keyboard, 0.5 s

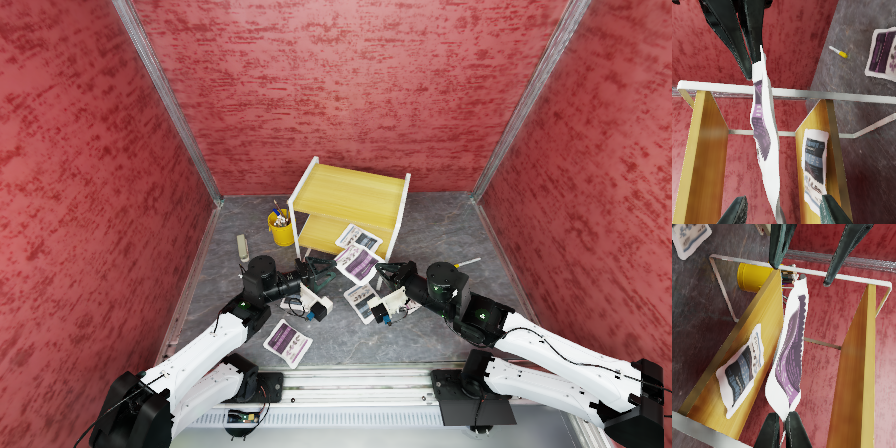R 108 599 348, -67 31 67, -30 -94 13, 3. L -17 620 356, 91 13 41, -8 99 -14, 39. Camera 863, -1 77 64, 100 1 0

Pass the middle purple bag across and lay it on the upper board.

R> d1 f2 x3 L> d14 f14 k2 e2 j2 x39
